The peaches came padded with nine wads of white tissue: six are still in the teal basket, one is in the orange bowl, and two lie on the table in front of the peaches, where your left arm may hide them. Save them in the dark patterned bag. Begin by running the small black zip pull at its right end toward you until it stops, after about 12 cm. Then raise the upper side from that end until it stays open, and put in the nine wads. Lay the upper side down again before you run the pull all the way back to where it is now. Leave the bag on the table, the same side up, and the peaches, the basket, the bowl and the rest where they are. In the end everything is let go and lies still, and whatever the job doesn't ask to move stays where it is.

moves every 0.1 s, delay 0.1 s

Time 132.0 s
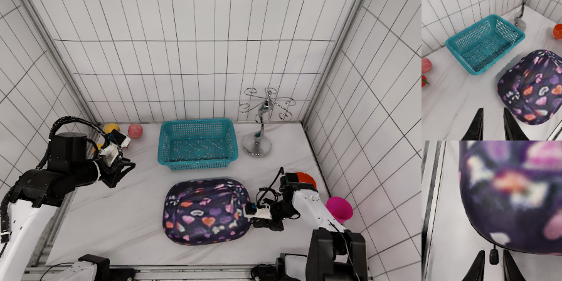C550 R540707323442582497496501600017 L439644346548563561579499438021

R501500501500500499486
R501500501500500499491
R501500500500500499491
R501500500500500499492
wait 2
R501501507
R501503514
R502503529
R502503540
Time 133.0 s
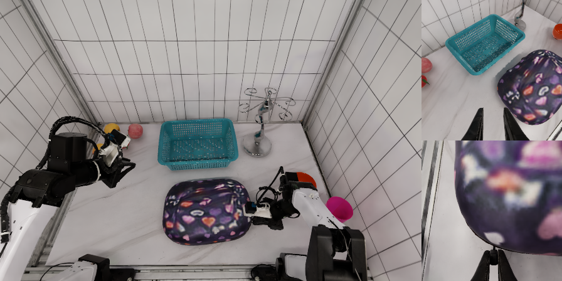C550 R540707325442582497496501600009 L439644346548563561579499438021

R502503547
R501504548
R501504547
R501504547
R501504540
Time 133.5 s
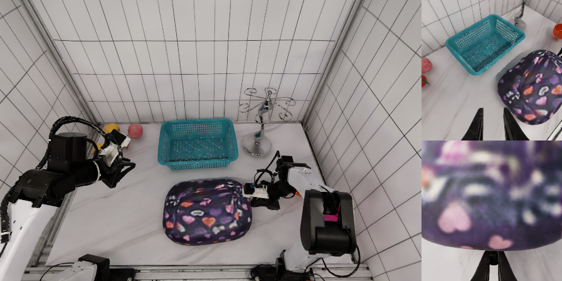C550 R540708343442581497496501600009 L439644346548563561579499438021

R501504534
R500504523
R500504517
R500504509
R500504505
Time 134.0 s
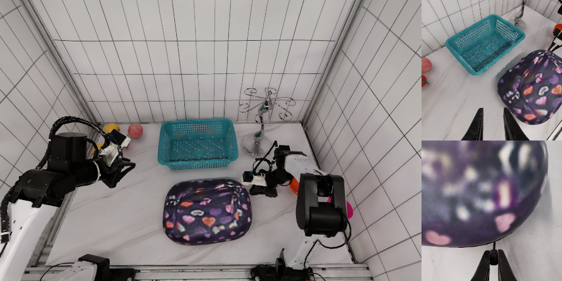C550 R541708354442581497496501600009 L439644346548563561579499438021

R500503504
R500503504
R500503504
R500503504
R500503504
R501503503
R501503502
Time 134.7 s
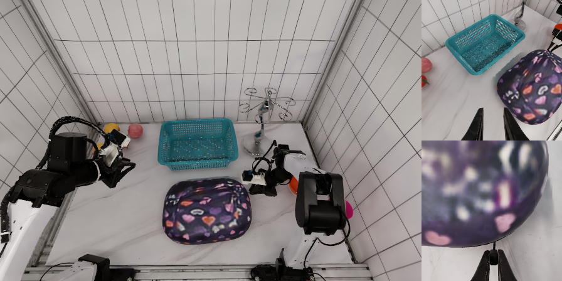C550 R540708355442581496495501600009 L439644346548563561579499438021

R501502502
R502502502
R502502502
R502501502
R502501502
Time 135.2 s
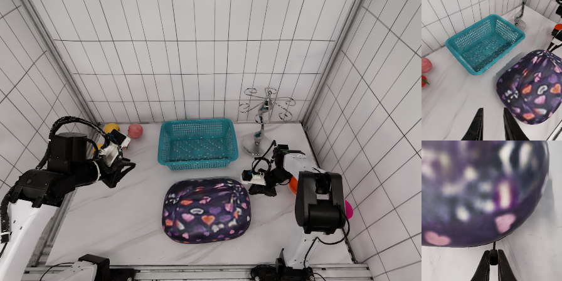C550 R540709355442582496496502600009 L439644346548563561579499438021

R501501502
R501501502
R501500502
R501500501501500500518
R501500501501500500518
R501500500501499500514
R497496496500498503500
R496495495500498504500
R496495495500498504500
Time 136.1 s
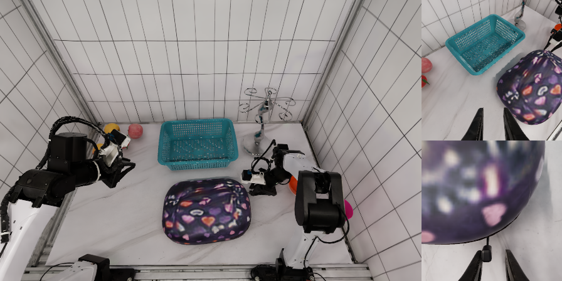C550 R541710356445584498498501600025 L439644346548563561579499438021

R504492494499498504500
R511489494499498503500
R518473489
R521457485
R515453481
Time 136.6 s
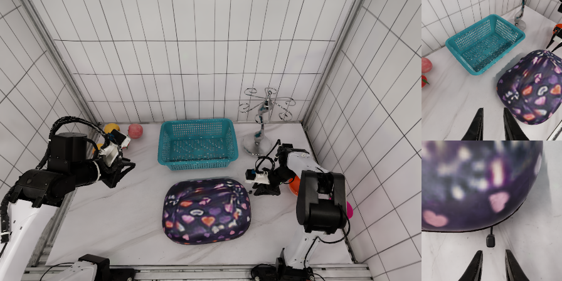C550 R545707355444583497497502600025 L439644346548563561579500438021

R509453479
R502469481
R500484485
R500492490
R500494494
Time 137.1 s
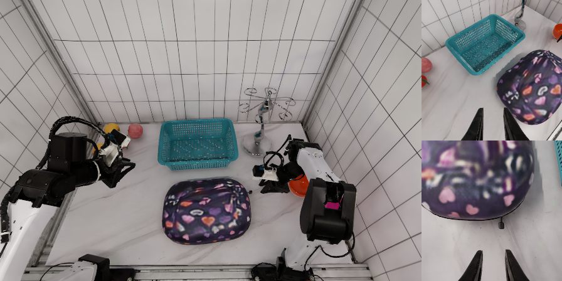C550 R548696351443582496496502600025 L439644346548563561579500438021

R500494495
R501494496
R501494497
R500495498
R499497499
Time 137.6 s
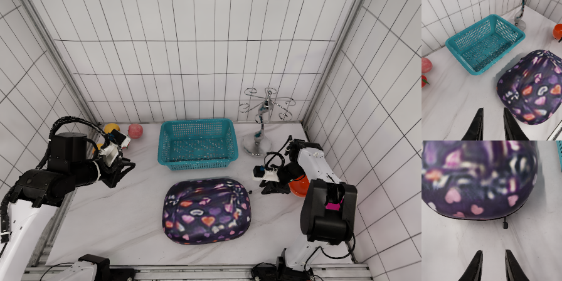C550 R549695350443582495496503600025 L439644346548563561579500438021

hold
hold
hold
hold
hold
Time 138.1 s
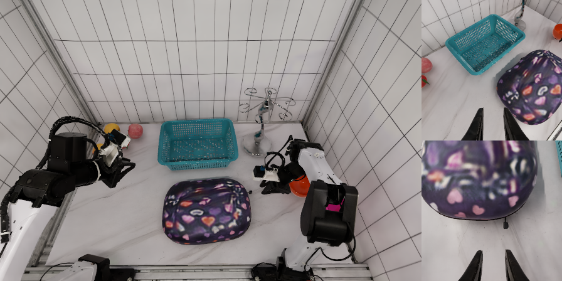C550 R549694350443582496496502600025 L439644346548563561579500438021

hold
hold
hold
hold
hold
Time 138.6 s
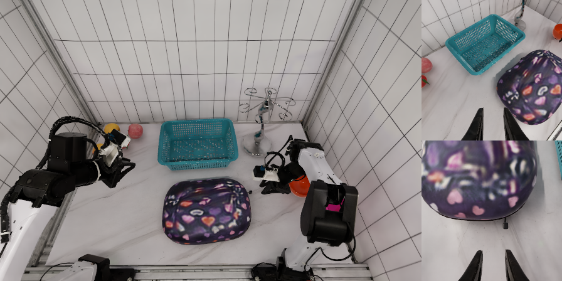C550 R548694350443582496496502600025 L439644346548563561579500438021

hold
hold
hold
hold
hold
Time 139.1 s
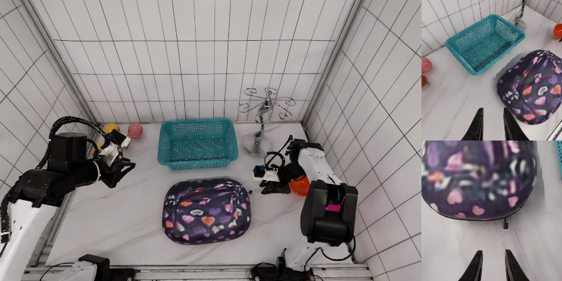C550 R548694350443582496496502600025 L439644346548563561579500438021

done
